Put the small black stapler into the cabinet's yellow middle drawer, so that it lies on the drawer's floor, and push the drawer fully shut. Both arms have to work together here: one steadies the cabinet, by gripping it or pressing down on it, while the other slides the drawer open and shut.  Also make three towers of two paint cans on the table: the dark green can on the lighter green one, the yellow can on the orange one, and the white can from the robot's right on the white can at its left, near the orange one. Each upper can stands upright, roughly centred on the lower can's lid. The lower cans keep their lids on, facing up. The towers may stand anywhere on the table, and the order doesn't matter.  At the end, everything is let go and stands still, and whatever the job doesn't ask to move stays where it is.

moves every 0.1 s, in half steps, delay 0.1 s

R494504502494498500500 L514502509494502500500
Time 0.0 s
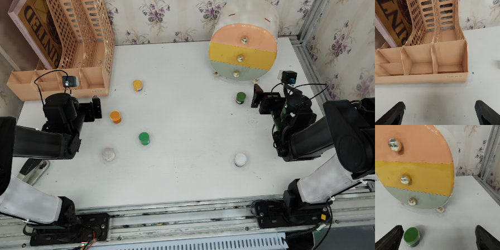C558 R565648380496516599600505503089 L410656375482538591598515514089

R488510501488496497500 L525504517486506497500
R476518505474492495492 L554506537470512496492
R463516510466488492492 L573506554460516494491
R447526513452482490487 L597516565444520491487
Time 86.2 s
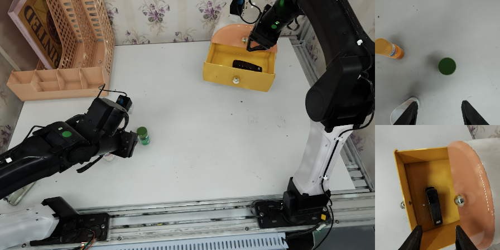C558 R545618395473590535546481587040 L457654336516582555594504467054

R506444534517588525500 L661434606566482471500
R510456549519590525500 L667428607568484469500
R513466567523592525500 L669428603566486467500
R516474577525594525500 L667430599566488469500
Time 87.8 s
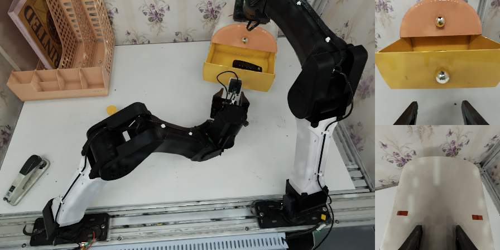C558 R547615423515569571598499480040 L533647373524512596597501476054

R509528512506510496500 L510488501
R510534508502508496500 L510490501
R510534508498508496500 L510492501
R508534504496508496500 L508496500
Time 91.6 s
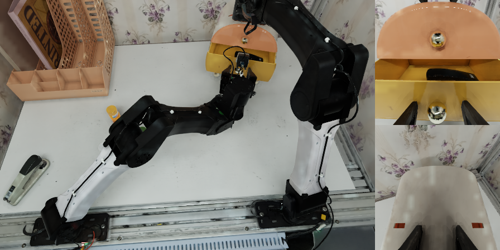C558 R548615425519563576597501475040 L542644397522507597597498478054

R496526494490498497500 L513514567496504508500
R498526494490498499500 L509516555496504510500
R498526494490498499500 L506518536496504510500
R498526494490498499500 L505518526496504510500
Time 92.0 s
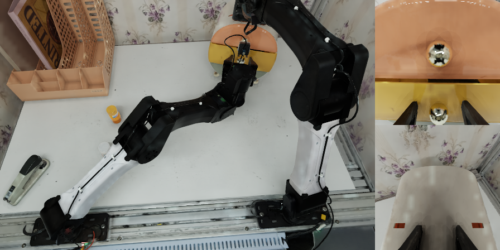C558 R548615425519563576597501475040 L544644408523507597597498477054

R496528494490496499500 L503518516496504508500
R498526494490498499500 L499514510498502508500
R496526494490496497500 L498514508498502506500
R498526494490498497500 L498514508498502506500
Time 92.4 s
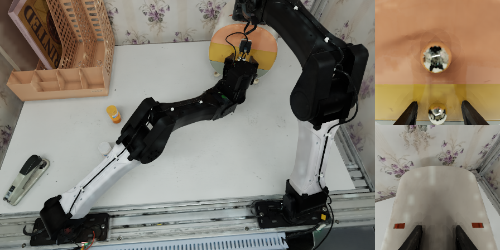C558 R549615425519562576597501474040 L545644409523509597597499477054

R498526494490498497500 L498514508498502506500
R498526494490498497500 L498514508
R498526492490498497500 L496514506
R498526492490498497500 L494512506
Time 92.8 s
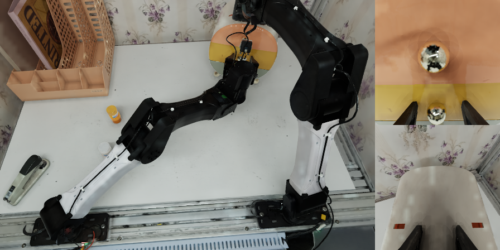C558 R549615425520562576597501474040 L546645409524509597597500476054

R498526492488498497500 L494508506
R500526492488498497500 L494508506
R500526492488496497500 L494506506
R498526492490496497500 L494506506
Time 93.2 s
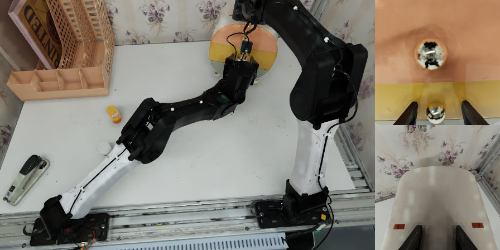C558 R549615426520562576597501474040 L546645409524510596597501475054

R499526490490496497500 L494506506
R497526490490496497500 L494506504
R497526490488496497500 L494504504
R497526488488496499500 L496504502
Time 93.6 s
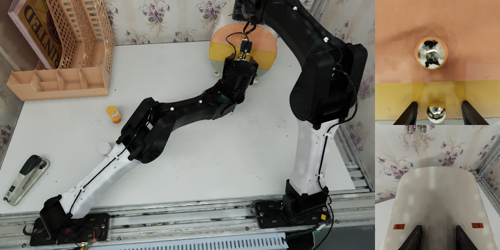C558 R549615426520562576596501474040 L546645410525510596597502475054

R499526488488496499500 L496504502
R499526488488496499500 L496504502
R497526488488496499500 L496504502
R495526488488496499500 L496504502
R495526488488496497500 L496504502
R497526488488496499500 L498504500
R499526488488496499500 L498504500
R499526488488496499500
R497526488488496499500
R497526488488496499500
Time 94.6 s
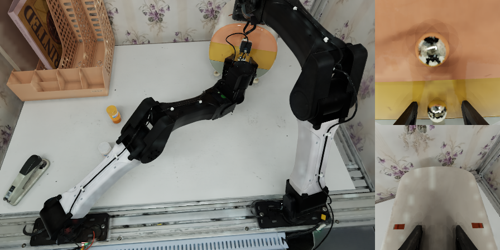C558 R549615426520562576596501474040 L545646410525510596597502475054

R497526488488496499500
R497526488488496499500 L502500496
R497526488488496499500 L506498492
R497526488488496497500 L510498491500502500500
R497526488488496499500 L515498487
R497526488488496499500 L513498487
R497526488488496499500 L513498487
R497526488488496499500 L509498476
R497526488488496499500 L506498466
R497514488488496499500 L499486438
R497504488488496499500 L500442414509500488500
R497484488488496499500 L533388404517500479500
